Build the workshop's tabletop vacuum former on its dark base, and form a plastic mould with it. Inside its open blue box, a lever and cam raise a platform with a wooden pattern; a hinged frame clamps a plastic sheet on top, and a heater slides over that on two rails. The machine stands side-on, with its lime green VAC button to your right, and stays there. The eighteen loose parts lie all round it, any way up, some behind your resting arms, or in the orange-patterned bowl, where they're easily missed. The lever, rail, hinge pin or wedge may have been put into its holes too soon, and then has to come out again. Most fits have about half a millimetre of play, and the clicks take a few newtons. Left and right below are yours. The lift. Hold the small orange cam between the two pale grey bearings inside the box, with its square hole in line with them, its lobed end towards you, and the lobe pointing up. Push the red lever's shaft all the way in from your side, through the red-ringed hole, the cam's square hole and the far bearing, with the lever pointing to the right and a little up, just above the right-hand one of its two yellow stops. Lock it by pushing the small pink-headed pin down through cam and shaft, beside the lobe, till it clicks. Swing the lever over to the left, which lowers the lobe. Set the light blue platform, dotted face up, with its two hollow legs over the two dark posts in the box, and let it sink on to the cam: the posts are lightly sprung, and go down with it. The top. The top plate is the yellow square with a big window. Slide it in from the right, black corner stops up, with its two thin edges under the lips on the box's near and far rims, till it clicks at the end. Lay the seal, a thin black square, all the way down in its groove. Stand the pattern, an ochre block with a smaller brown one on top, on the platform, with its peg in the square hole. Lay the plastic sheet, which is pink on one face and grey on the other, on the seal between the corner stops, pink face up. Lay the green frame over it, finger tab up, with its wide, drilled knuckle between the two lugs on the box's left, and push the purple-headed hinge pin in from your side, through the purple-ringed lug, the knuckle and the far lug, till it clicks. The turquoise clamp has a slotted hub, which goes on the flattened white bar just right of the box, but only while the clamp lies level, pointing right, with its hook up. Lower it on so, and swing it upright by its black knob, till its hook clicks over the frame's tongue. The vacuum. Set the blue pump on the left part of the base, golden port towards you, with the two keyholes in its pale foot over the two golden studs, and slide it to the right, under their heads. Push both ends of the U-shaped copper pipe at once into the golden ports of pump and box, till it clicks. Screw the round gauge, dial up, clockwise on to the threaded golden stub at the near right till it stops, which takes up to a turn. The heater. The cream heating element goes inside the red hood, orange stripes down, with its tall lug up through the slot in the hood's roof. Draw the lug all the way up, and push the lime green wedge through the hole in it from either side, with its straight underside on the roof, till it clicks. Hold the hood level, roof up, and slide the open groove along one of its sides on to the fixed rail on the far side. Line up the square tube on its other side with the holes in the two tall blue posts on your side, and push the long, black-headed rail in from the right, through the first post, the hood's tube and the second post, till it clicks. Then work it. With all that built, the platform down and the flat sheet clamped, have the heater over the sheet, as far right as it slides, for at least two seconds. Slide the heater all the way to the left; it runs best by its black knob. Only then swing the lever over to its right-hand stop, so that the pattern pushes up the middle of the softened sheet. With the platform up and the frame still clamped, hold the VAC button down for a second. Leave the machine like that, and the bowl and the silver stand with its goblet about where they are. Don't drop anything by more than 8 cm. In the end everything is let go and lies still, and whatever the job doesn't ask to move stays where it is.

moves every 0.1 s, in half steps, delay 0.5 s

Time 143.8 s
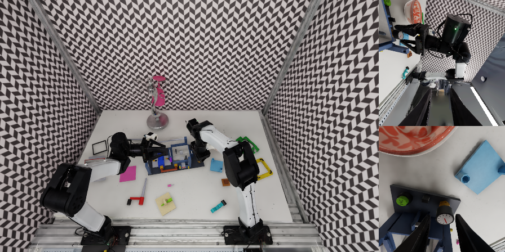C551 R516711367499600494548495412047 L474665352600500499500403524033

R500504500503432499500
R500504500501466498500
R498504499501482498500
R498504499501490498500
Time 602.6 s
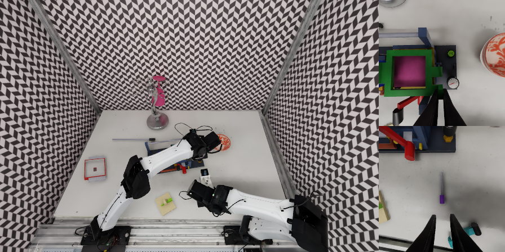C551 R518708319498590544599495514028 L508694364491589545599502514008

L493486508507498498493
L494486506505498498493
L494488506
L494488506
L494488504
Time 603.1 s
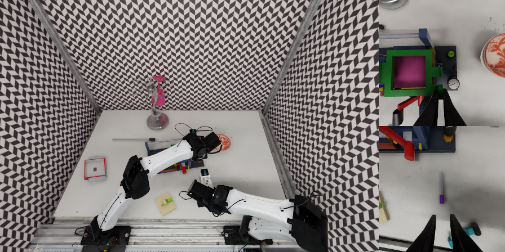C551 R518708319498590544599495514028 L507694364491588546599503514008

L495490502
L493492502
L493494502
L496496501
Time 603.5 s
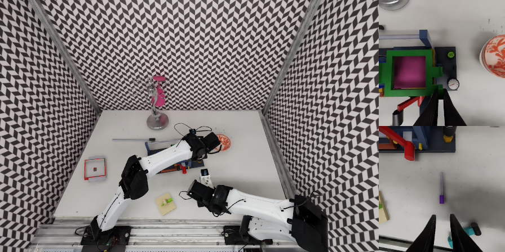C551 R518708319498590544599495514028 L507694364492588548599501514008

hold
hold
hold
L495504502499498502493
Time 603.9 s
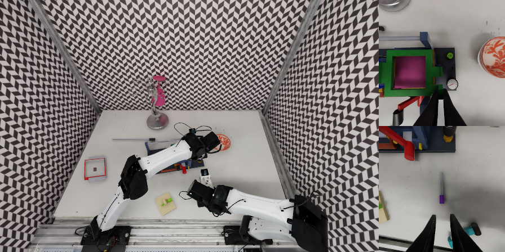C551 R518708319498590544599495514028 L508692364493587548599500514008

L492508506
L492508504
L495508502
L495506502
L495504502
L495504502
L495504502
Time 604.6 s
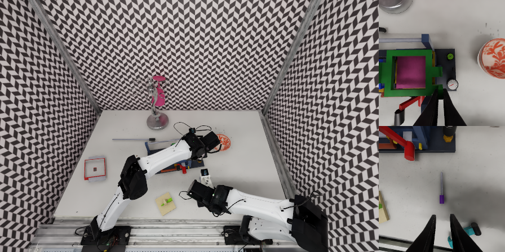C551 R518708319498590544599495514028 L507692365492587549599501515008

L495504502
hold
hold
hold
hold
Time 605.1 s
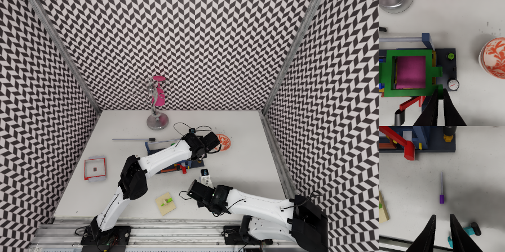C551 R518708319498590544599495514028 L507692365492587549599501515008

L505500498
L510502497502502501493
L510502497
L510500497
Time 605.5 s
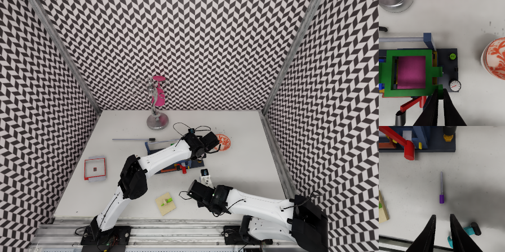C551 R518708319498590544599495514028 L506693365491587548599502515008

L506500500
L506502500
L506502500
L506502500
L506502500
L506502500
L506502500
L506502500
L504504499
L503506499
L503508499
L503508497
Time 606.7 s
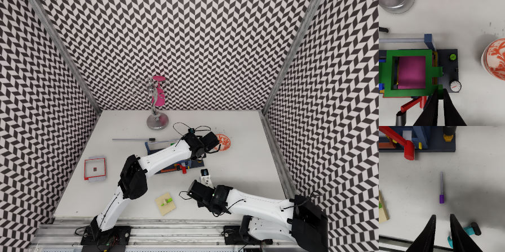C551 R518708319498590544599495514028 L506693365490587549599502515008

L503510497
L503514497
L501516498
L500518500
L498522499
L496524499
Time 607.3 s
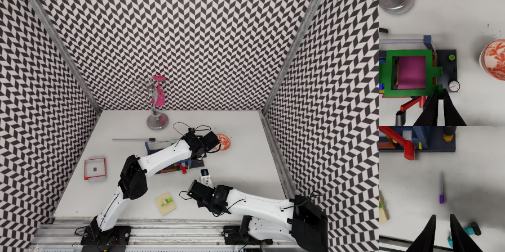C551 R518708319498590544599495514028 L506692365491586549599501515008

L494524498
L495522496
L495520496
L493520496496500505493
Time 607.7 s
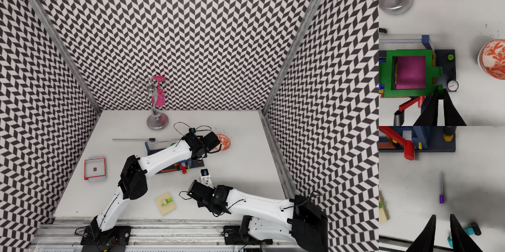C551 R518708319498590544599495514028 L507692365492586550599500515008

L493520496
L495520496
L494516498
L498510499
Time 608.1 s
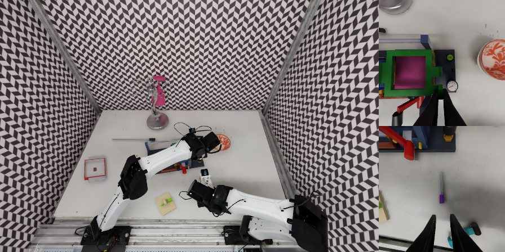C551 R518708319498590544599495514028 L507692365492586550599500515008

L498506499
hold
hold
hold
hold
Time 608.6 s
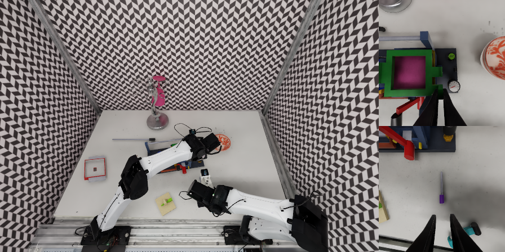C551 R518708319498590544599495514028 L507694365491586549599502515008

R497506501 L497500503
R494510504 L494502504
R495520509 L494504504
R493526514 L497504503
R492532516 L499500502
R490532518 L501498503
R487520514502498505500 L501496503
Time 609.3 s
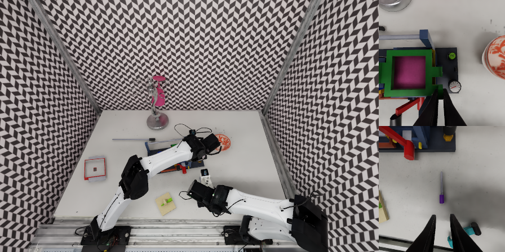C551 R518708319499590544599495514028 L507695365490587549599503515008

R487518514502498505500 L502498501
R487514514504496506500
R489520513 L501500503
R492516510
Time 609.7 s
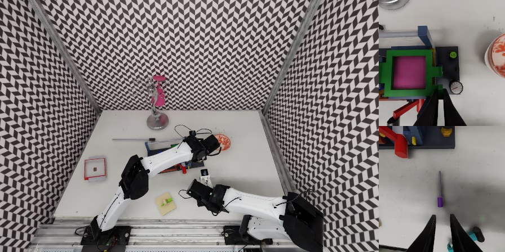C551 R518713321501590543599493512028 L507697365490587549599504514008

R490512509
R490512509
R490514509
R493516508
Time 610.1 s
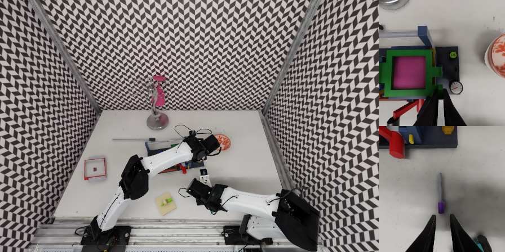C551 R518715322500590543599494512028 L507697365490587549599504514008

R494512506
R494506504
R495504502
R495504502
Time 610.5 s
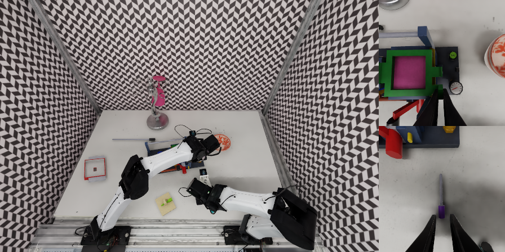C551 R517717324500590544599494513028 L507697365490587549599503514008

R497504501
R497504501
hold
hold
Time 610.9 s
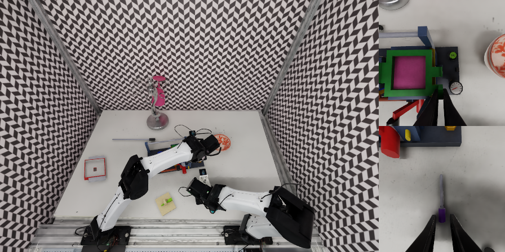C551 R517719324499590544599494513028 L507697365490586549599503514008

hold
R500500500500500500493
R501500498498500499493
hold
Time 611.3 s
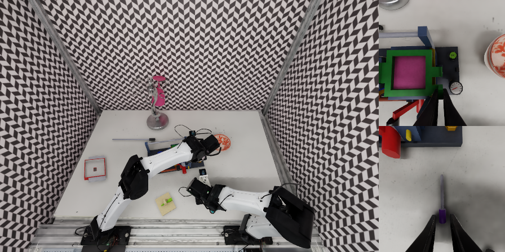C551 R517719324499590544599495514028 L507697365490586549599503514008

hold
hold
hold
R501500498498500499493
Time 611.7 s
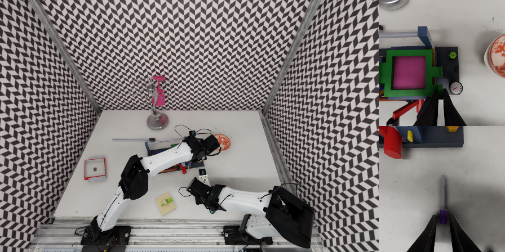C551 R516719325498590544599495514024 L507697365490586549599503514008

R501500498498500499493
hold
hold
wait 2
R500500500500500500495
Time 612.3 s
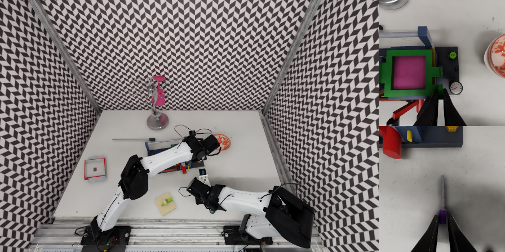C551 R516719325498590544599495514017 L507697365490587549599503514008

R500500500500500500495
hold
hold
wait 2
R500500500500500500494
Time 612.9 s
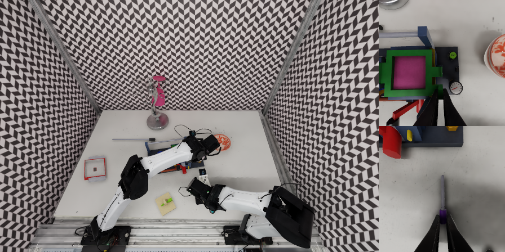C551 R516719325498590544599495514013 L507697365490587549599503514008

R500500500500500500494
R500500500500500500495
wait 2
R500482500
R500466500
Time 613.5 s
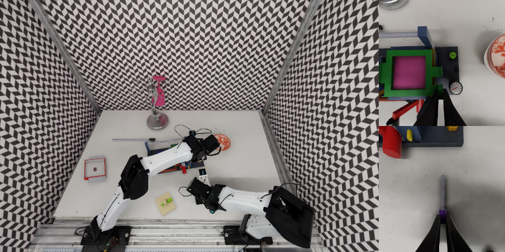C551 R516719325498590544599495514011 L507697365490587549599503514008

R498448499
R497434503
R496446505506500502490
R501468503
R504484501
R502486505
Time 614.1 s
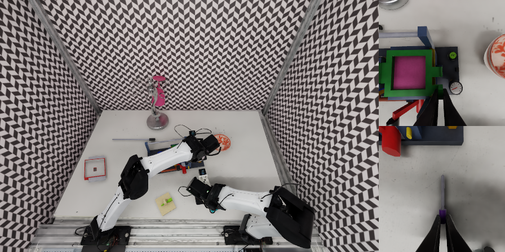C551 R517718324499591542599494514011 L507697365490587549599503514008

R497484508507502504490
R495484509507502504490
R495484509507502504490
R496488507506502502490
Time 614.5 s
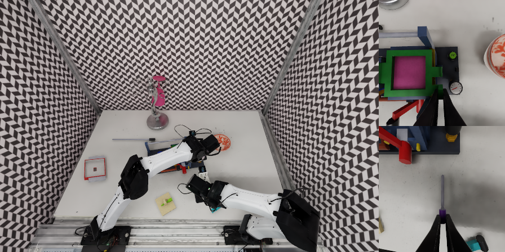C551 R516712324499591541599494515011 L507697365490587549599503514008

R496490507506502502490
R498494506
R499496504
hold
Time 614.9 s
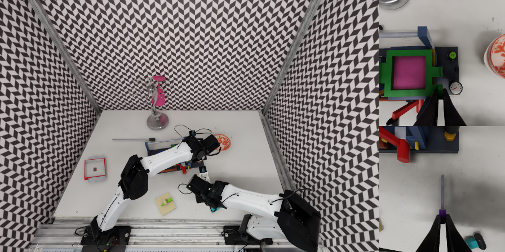C551 R517712323499591541599494515011 L507697365491587549599503514008

hold
hold
hold
L501500498500498500514
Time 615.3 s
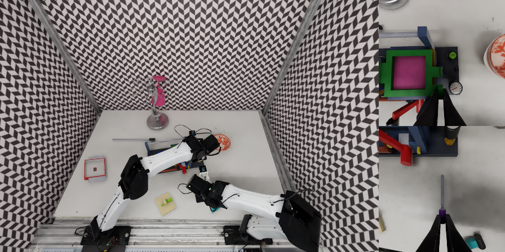C551 R516711324499590543599495514011 L507697365491587549599503514008

L501500498500498500506
hold
L491500497
L489500494
L489500494
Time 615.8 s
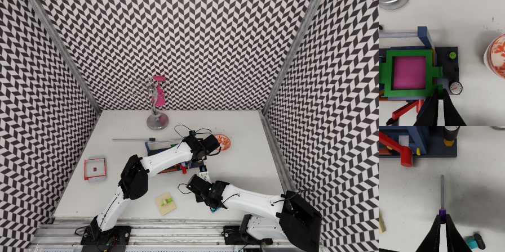C551 R517710324499590544599495513011 L507697365491587549599503514008

L491500495
L493496496
L495492496
L499488497
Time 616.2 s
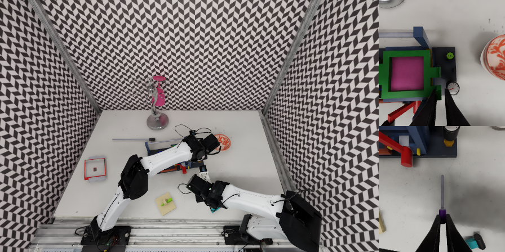C551 R516710324499590544599495513011 L508697365493587549599500514014

L499484496502500501500
L499482496502500501506
L499480496504500501506
L500472494502500501505
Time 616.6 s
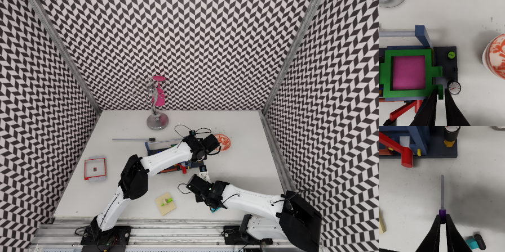C551 R516710325499590544599495513011 L507697365492587548599501514014

L496466492
L497460490
L500456487
L501466490
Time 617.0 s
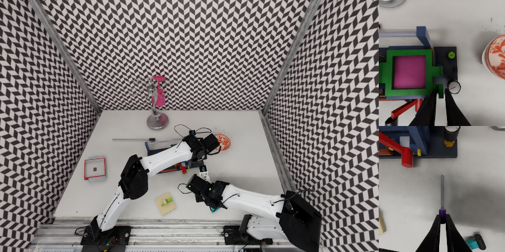C551 R516710325499590544599495513011 L508696365492587548599501515017

L503476491
L501488492
L503492492
L504492495
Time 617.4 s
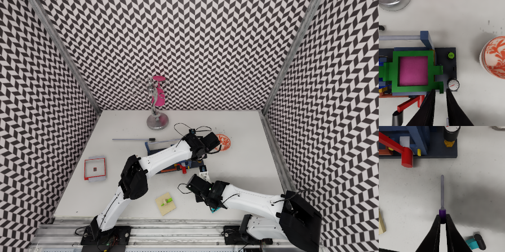C551 R516710325499590544599495513011 L507693364492587548599501515019

L506492496
L506492496
L503492499
L502492501
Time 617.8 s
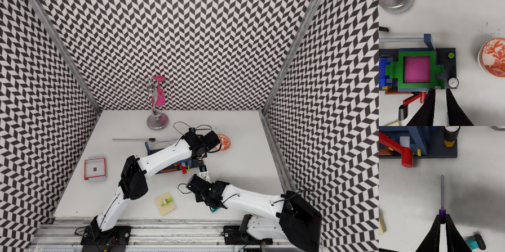C551 R516710325499590544599495513011 L507690364491587548599502515019

L499492504
L499492502
L499494502
L499496502
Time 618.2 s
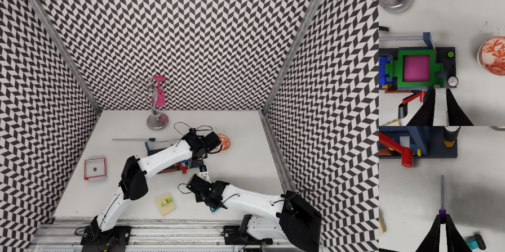C551 R516710325499590544599495513011 L507690363491587548599502515019

L499496502
L499496502
L500496500
hold
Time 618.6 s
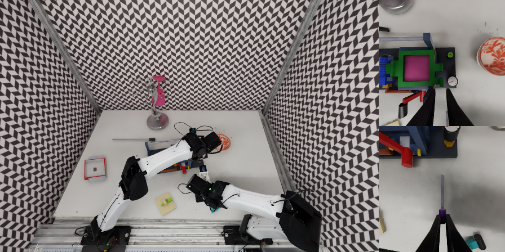C551 R516710325499590544599495513011 L507690363491587549599502515019

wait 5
L476500513494498500493
L454506524487498502493
L433510528477500500491
L414516530469500498495
L426516517469504498500
L440516503468508493500
L456516493471510492500
L462518487473510493500
L474514489477510492500
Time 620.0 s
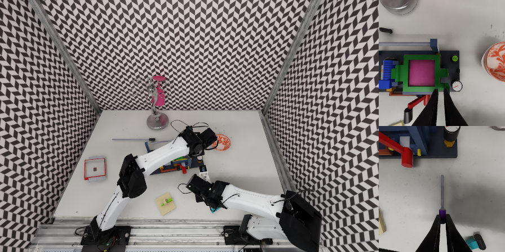C551 R516710325499590544599495513011 L501690367490589545598502517009

L484520490483508494500
L491526490487508495500
L496528488489506496500
L499526491491506495500
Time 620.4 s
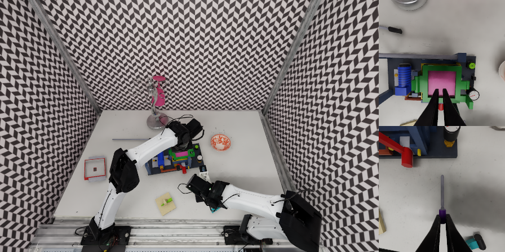C551 R516710325499590544599495513011 L490692372491594534598503519007

L501516496494504494500
L501512498496504494500
L503510497496504494500
L501512496496504494500
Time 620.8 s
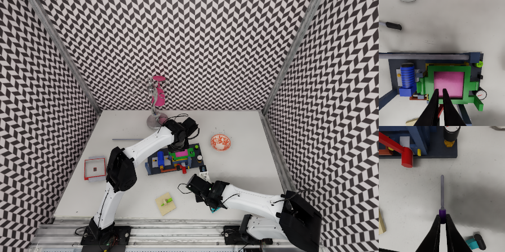C551 R516710325499590544599495513011 L486694371492596528598504517007

L502514494496504494500
L501514496496502494500
L501512496496502494500
L501508496496502494500
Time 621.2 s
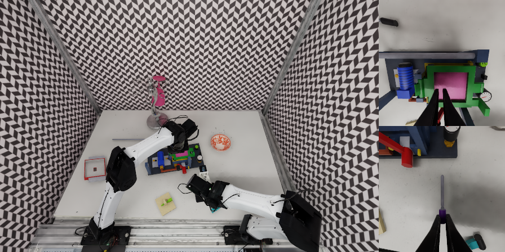C551 R516710325499590544599495513011 L486696371492596526599504516007

L501508496496502494500
L499506496496502494500
L499504496495502496500
L499502497
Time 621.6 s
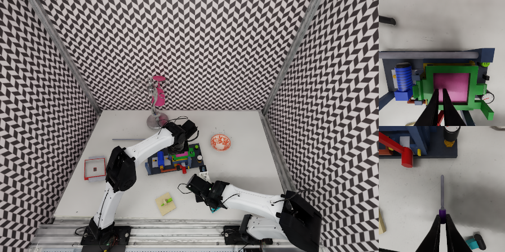C551 R516710325499590544599495513011 L486698370492596526599504516007

L503500499
hold
hold
hold
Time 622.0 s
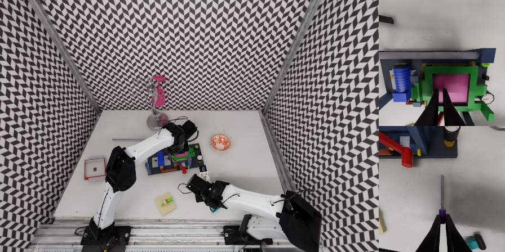C551 R516710325499590544599495513011 L486699370493596526599503516007

hold
hold
L501498503503500499506
L501498503503500499506
